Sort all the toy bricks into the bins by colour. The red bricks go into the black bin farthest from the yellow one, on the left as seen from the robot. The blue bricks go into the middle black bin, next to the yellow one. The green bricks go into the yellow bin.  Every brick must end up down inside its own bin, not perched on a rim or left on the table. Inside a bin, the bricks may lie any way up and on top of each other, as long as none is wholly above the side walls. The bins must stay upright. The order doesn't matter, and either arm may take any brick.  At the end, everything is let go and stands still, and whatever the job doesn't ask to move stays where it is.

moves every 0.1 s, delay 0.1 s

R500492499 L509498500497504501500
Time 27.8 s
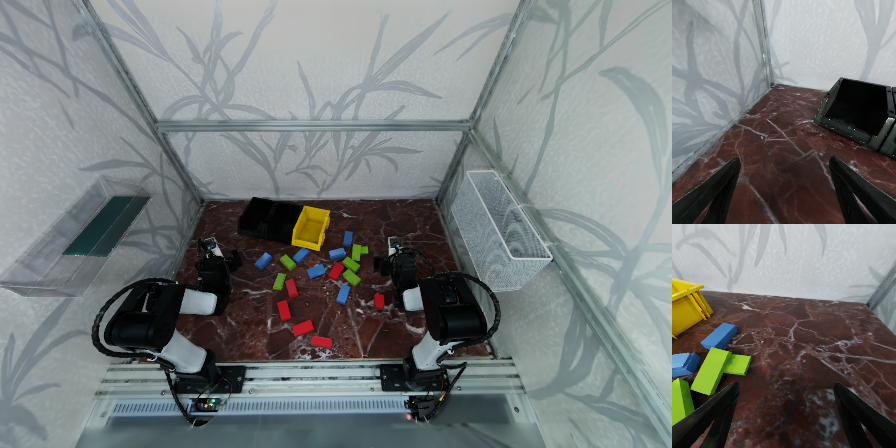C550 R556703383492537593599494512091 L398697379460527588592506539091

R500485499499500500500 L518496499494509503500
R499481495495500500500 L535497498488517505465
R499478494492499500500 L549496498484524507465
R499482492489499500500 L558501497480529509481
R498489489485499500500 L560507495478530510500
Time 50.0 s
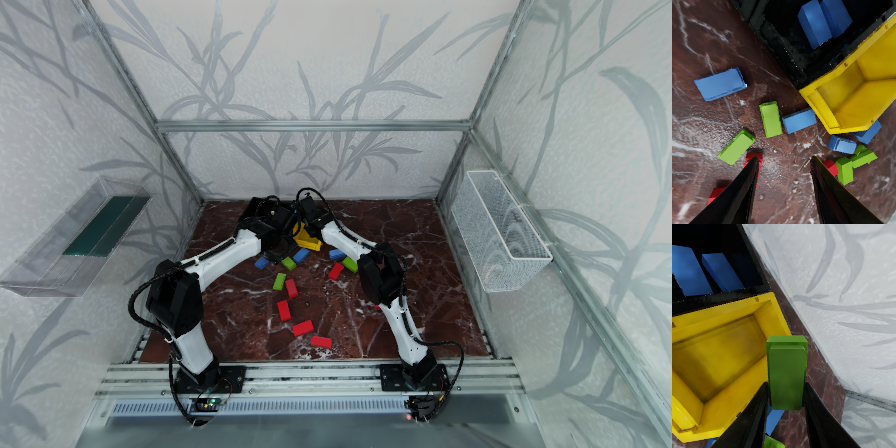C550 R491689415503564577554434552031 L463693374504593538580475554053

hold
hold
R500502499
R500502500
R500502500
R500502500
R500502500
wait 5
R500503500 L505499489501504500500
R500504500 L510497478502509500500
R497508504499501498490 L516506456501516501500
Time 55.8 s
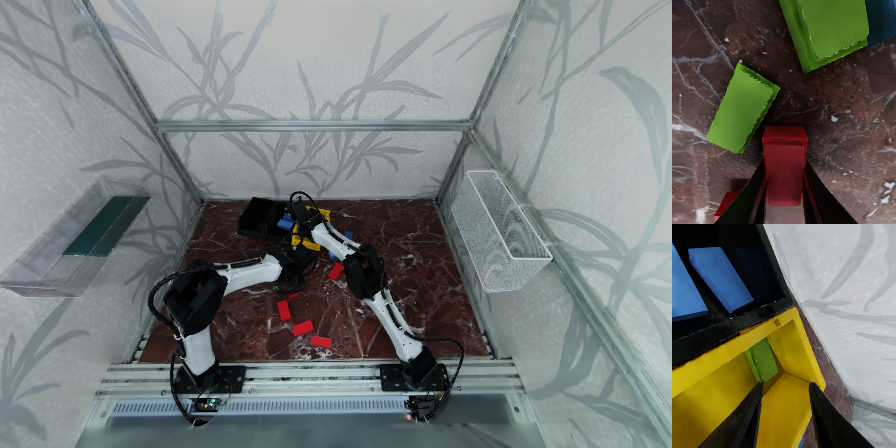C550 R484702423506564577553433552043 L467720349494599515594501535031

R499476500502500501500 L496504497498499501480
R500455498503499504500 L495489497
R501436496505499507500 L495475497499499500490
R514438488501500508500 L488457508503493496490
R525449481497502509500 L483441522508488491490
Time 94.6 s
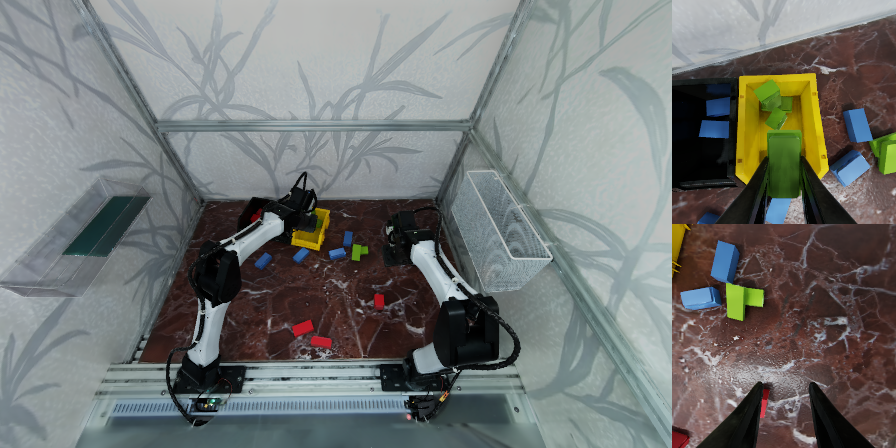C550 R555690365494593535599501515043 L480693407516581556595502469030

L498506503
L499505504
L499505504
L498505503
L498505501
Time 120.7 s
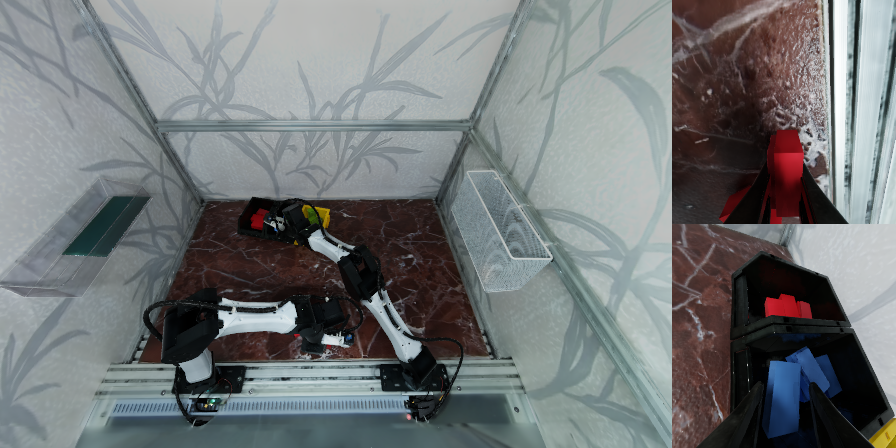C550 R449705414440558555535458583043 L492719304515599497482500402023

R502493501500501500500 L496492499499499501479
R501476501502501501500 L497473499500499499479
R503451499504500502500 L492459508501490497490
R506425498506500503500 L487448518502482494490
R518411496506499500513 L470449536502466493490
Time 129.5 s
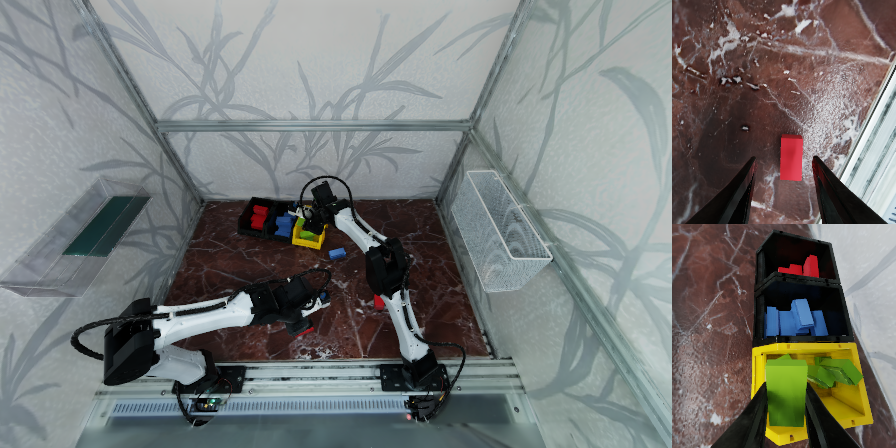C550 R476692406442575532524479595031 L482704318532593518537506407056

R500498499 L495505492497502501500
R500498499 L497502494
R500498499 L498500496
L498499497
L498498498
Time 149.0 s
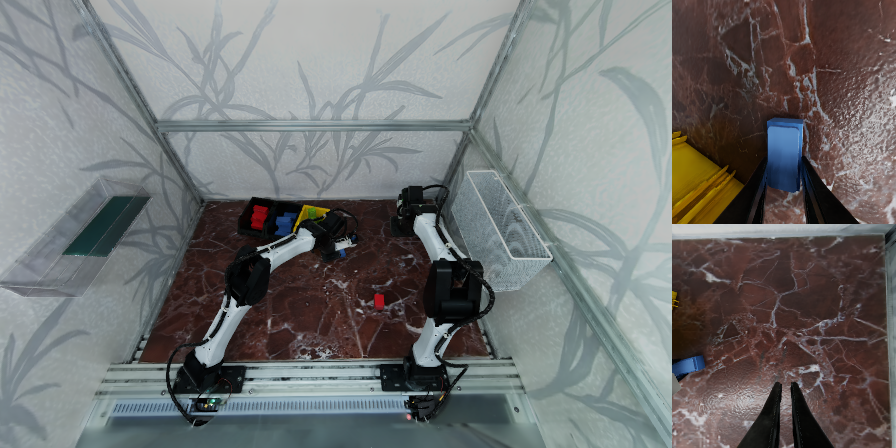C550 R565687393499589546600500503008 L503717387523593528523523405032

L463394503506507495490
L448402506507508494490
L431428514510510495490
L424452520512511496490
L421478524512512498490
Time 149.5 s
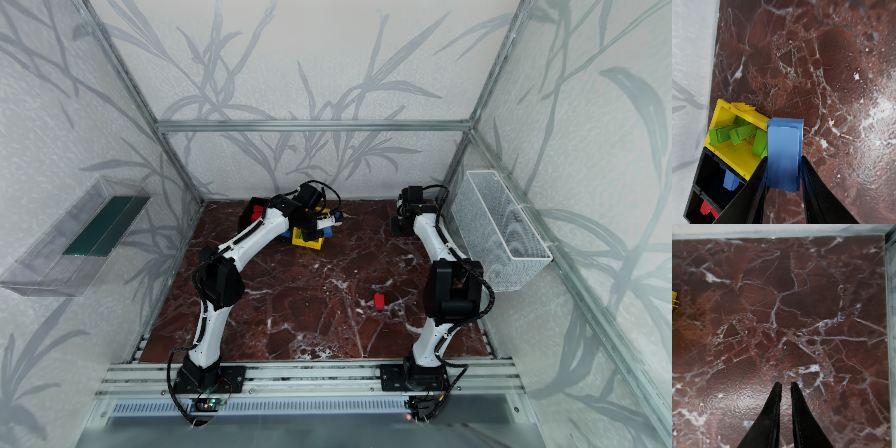C550 R565687393499589546600500503008 L486684391530589536518531407032

L424487529514512498490
L428506536511510499490
L432521542508508500490
L451519550507506499490
L468519554506504498490
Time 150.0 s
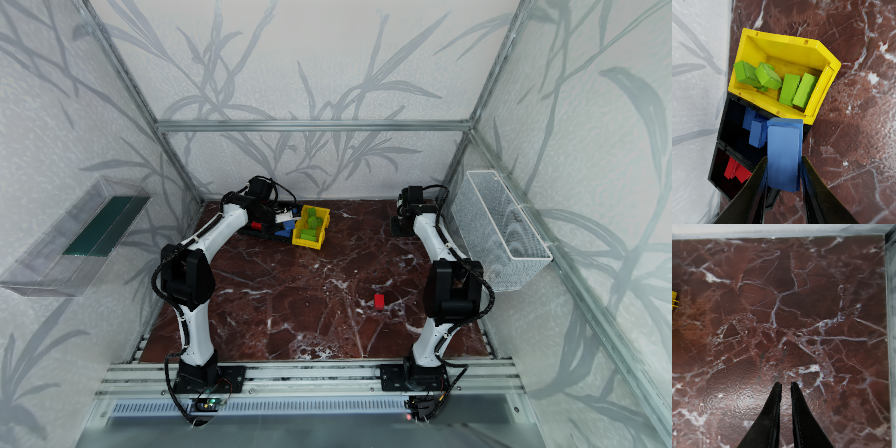C550 R565687393499589546600500503008 L452687402529586541513539409032

L490514542503504498490
L504504528502504498490
L509494513502504497490
L507492505501503497490
L506497500499503497490
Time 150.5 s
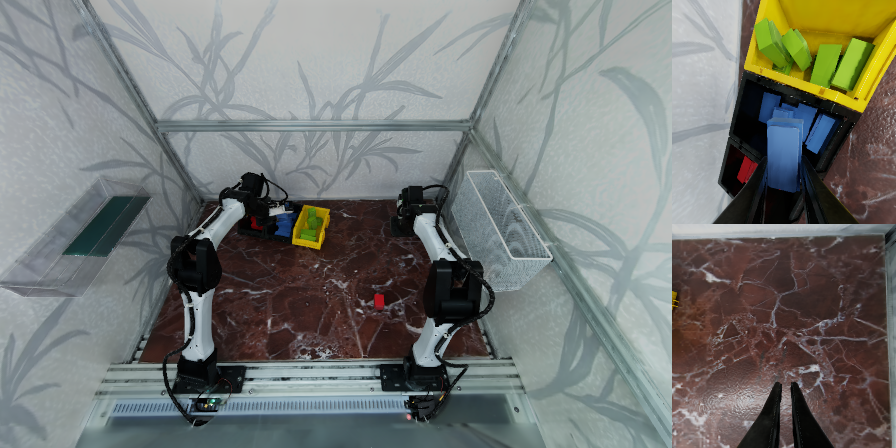C550 R565687393499589546600500503008 L445693416529585544512543410032

L506499499499502498490
L506498500499502498490
L505498500499502498490
L505499500499502498490
L503501500
L502504499
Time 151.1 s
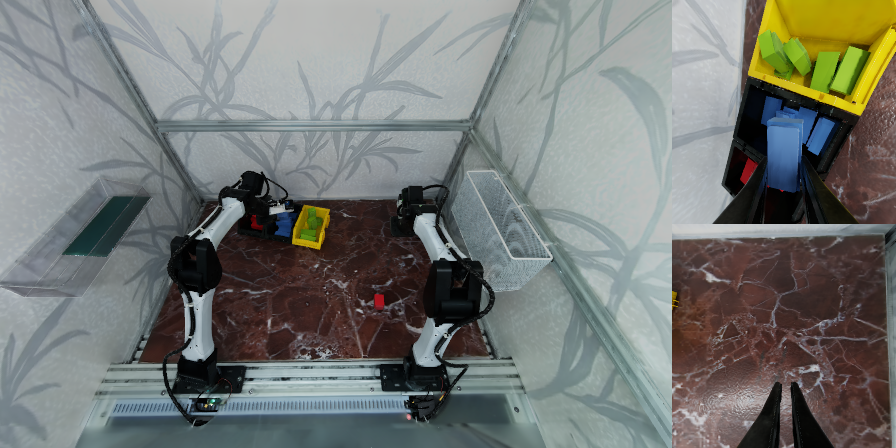C550 R565687393499589546600500503008 L446691416531584544511543410032

L501504499
hold
hold
L500498501
L500498501
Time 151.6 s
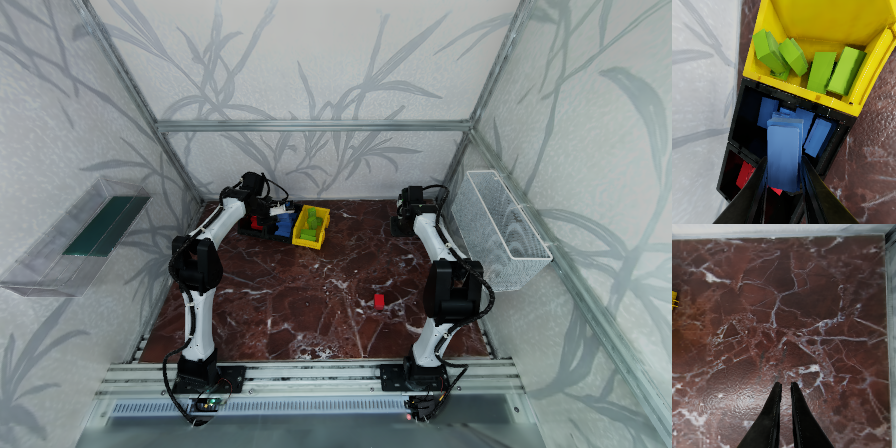C550 R565687393499589546600500503008 L447693415532585542511541409032

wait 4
L500511501498500500490
L500522501496500501490
L499540499492500501490
L499553497489500502490
L499548496490500502490
L499538496492500501490
L499519497496500501514
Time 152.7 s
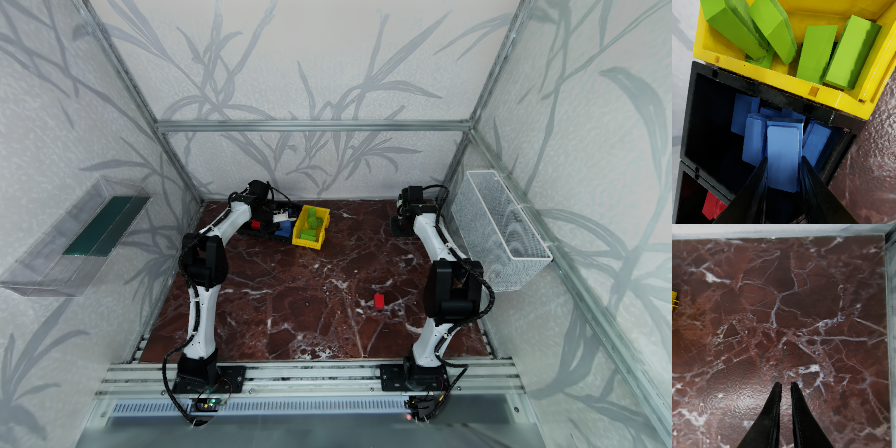C550 R565687393499589546600500503008 L447707415530589533510532406032

L499507499499500500513
L499506499499500500511
L499505499
L499488500502500499500
L500472502506499499500
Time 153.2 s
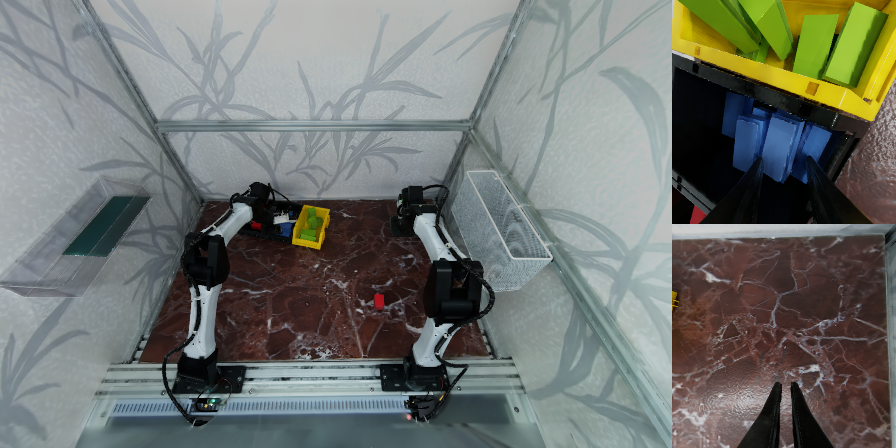C550 R565687393499589546600500503008 L447709415530590532510531405044

L500451501509499498500
L501430500511498497500
L514430488509499496524
L526439476505499495524
L548454463503500492513
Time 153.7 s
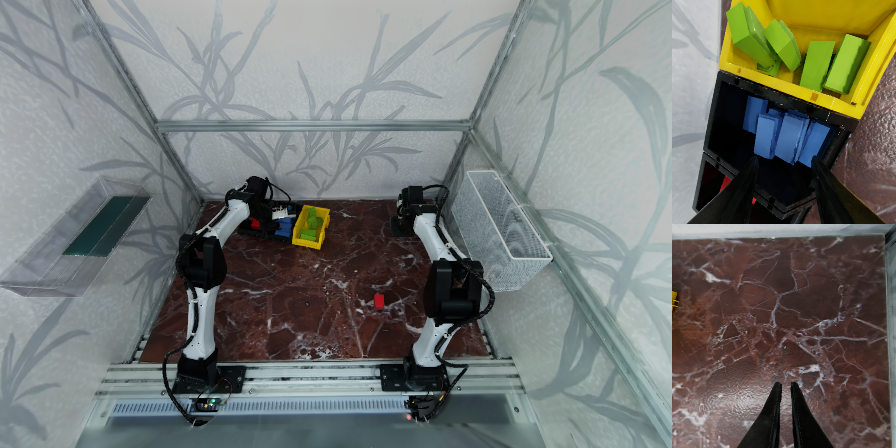C550 R565687393499589546600500503008 L448698415531587538511536407061

L563470454501500490500
L570484447498500489500
L570487448498500488500
L567488449497499488500
L565488449496498488500
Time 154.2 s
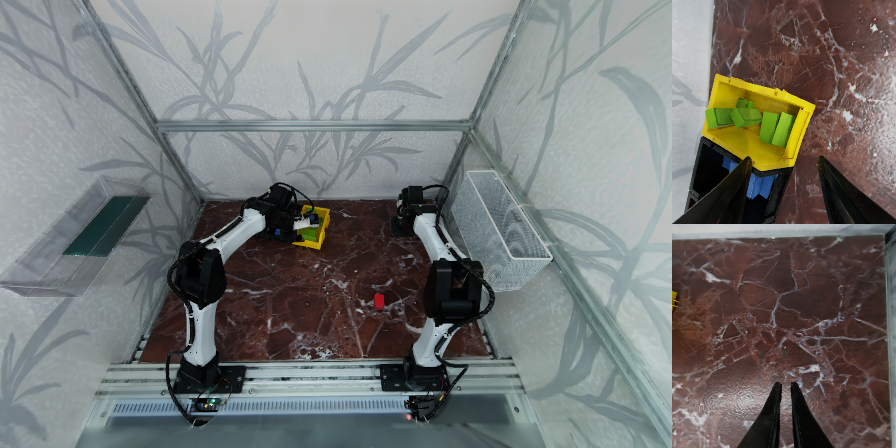C550 R565687393499589546600500503008 L475693394541586532507531405067

L565489449495498488500
L565491448494498488500
L565504448492499491500
L565517448489499493500
L567515451490500493500
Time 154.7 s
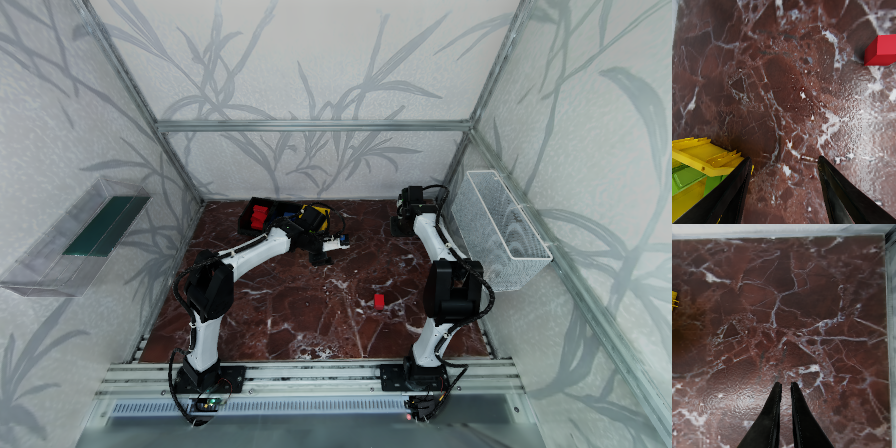C550 R565687393499589546600500503008 L504696371550584520504521402067

L569516453490500494500
L569514453491501495500
L569508452493502495500
L562505453494503496500
L555508455494504498500
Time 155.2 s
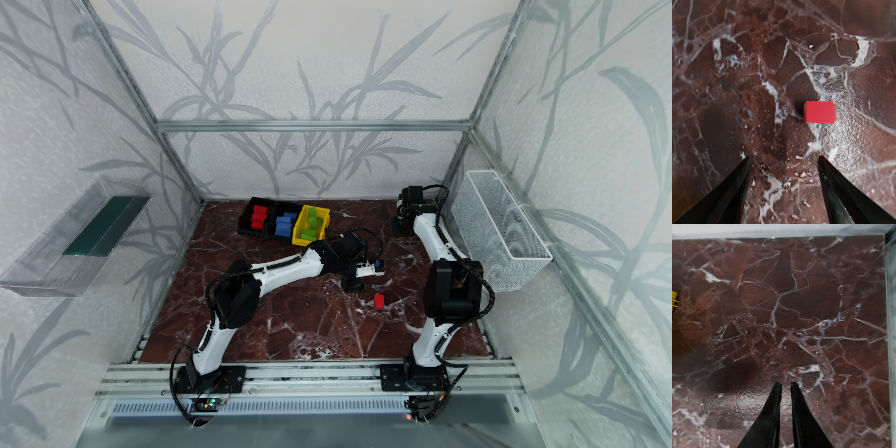C550 R565687393499589546600500503008 L532703347554584506496509400067

L537506471496502499500
L521503486498500500500
L505501498
L499498506500496501500
L498499506500496501500
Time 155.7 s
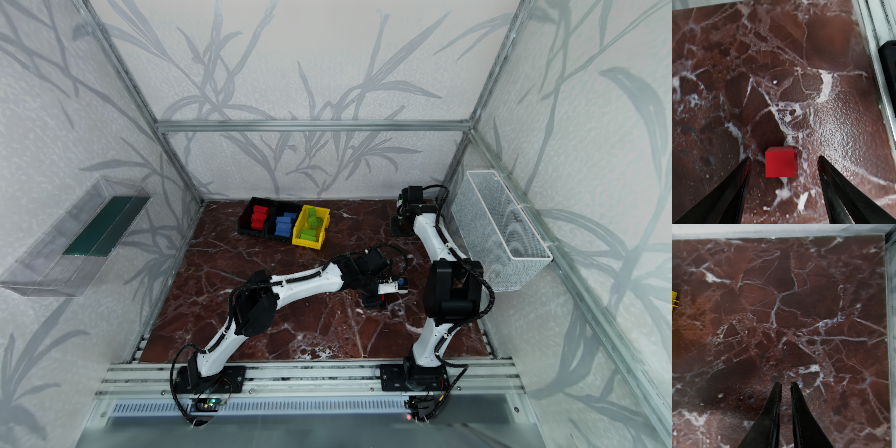C550 R565687393499589546600500503008 L546705335556583500490506401067

L497500506500497501500
L497501507500497501500
L497501507500497501500
L498501506
L498501506
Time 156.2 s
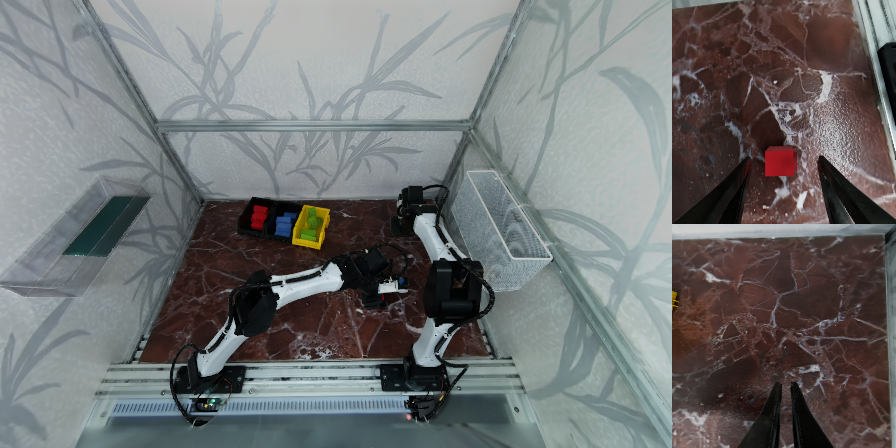C550 R565687393499589546600500503008 L546705335556583500491506401067

L498502506
L498502504
L499501502
hold
hold
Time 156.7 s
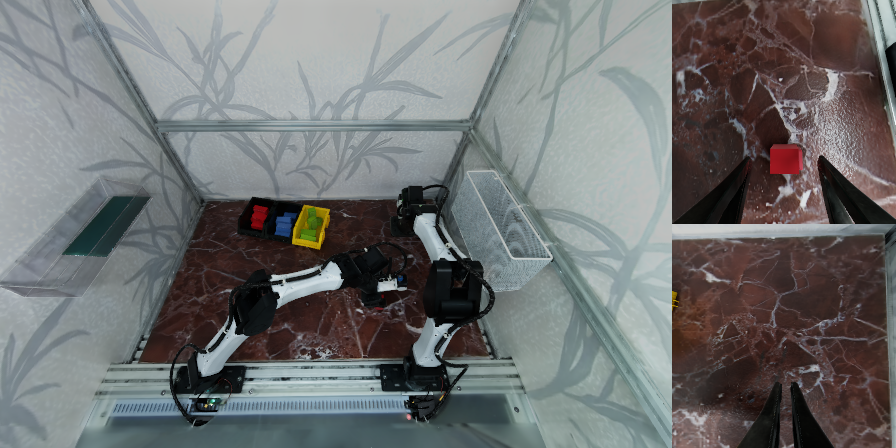C550 R565687393499589546600500503008 L545705337555583501493506400067

hold
L500509499500501501500
L499519499499501503500
L497533498497500506500
L496544497496500508500
L496539497497500507500
L496528497498501505500
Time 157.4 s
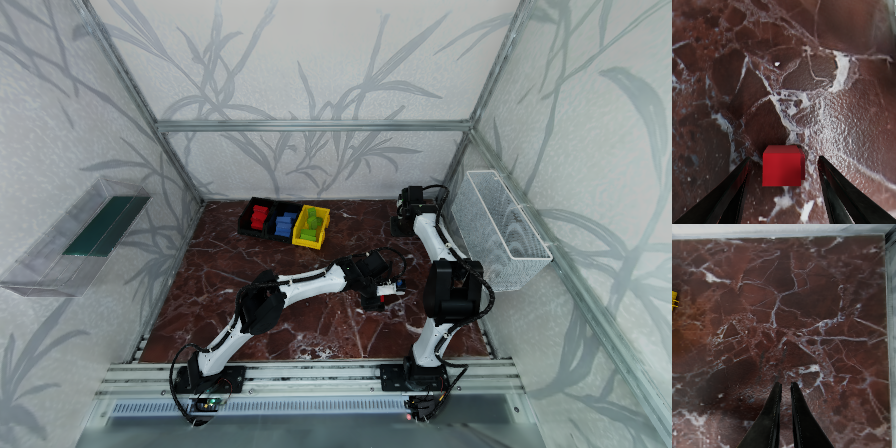C550 R565687393499589546600500503008 L544713336551586499493503400067

L498513498499501502460
L499506498499501501460
L500504498499501500471
L500504498499501500479
L501486499500500499479
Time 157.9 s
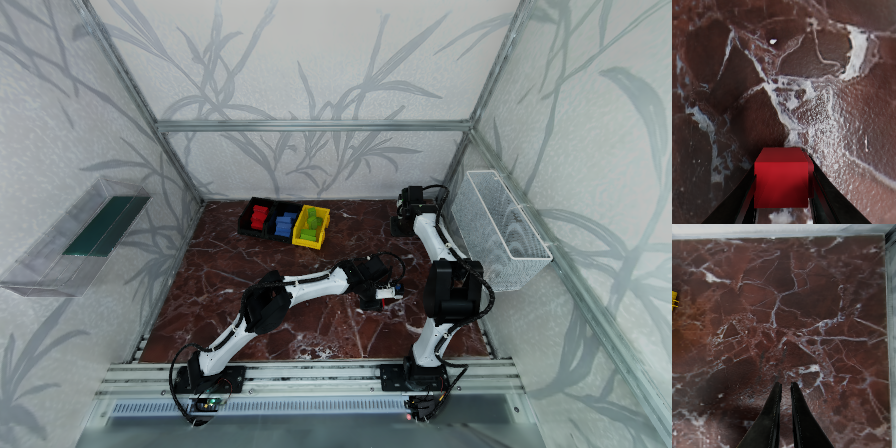C550 R565687393499589546600500503008 L543720336547588497493501400042

L501468500501500497479
L491454512504496493490
L480443524506492489490
L456440536507486488490
L444439546508481486490
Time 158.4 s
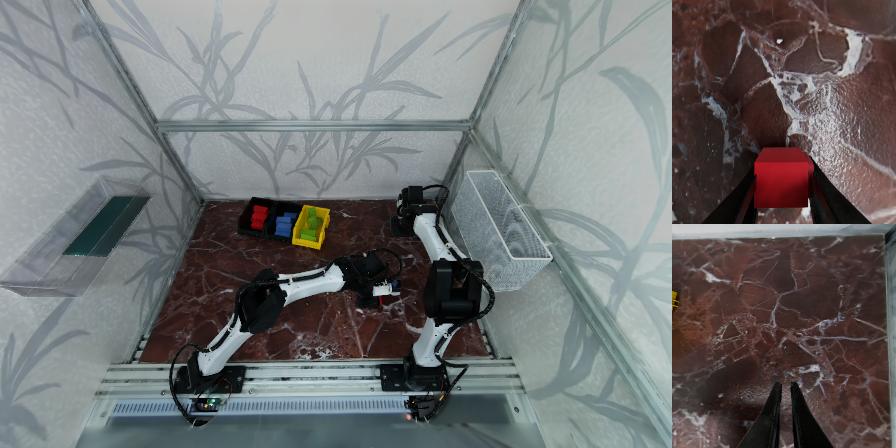C550 R565687393499589546600500503008 L538715338547588499497501400042

L434447549509478487490
L431457547508477488490
L430465545508476489490
L429468544508475490490
L429469545508474490490
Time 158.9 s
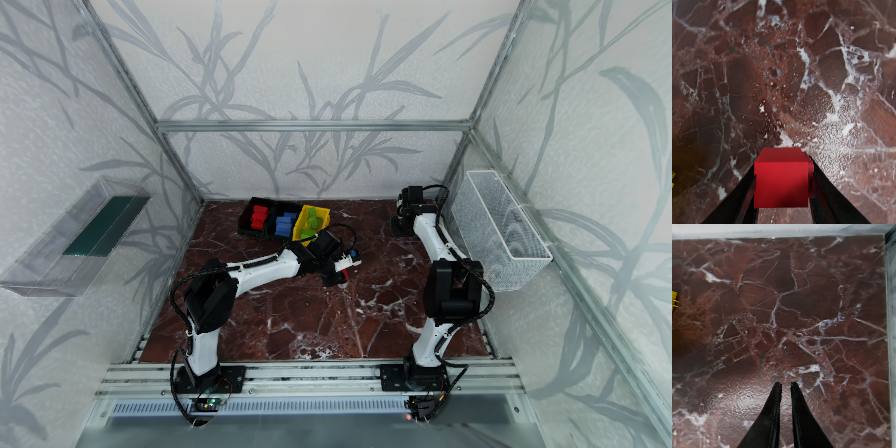C550 R565687393499589546600500503008 L508703356551584520528505404042

L428468545509473490490
L427469546510473490490
L426471545510473490490
L427472546510473491490
L427473546510473492490
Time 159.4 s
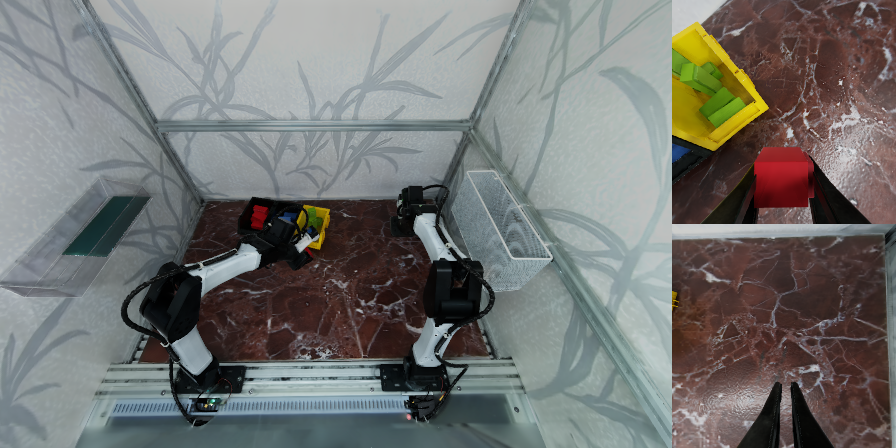C550 R565687393499589546600500503008 L480698372545579540559507420042

L428475548510473493490
L428478550510474494490
L428484551509475495490
L429489554508476496490
L431490558508478497490
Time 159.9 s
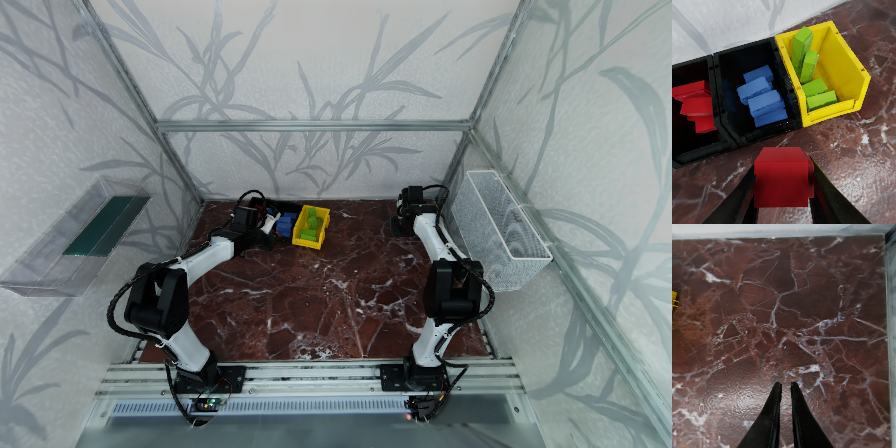C550 R565687393499589546600500503008 L445694393528574561587506451042

L431490559508479497490
L439490557507482498490
L446490555507485499490
L472491540506493499490
L493493523504498499490
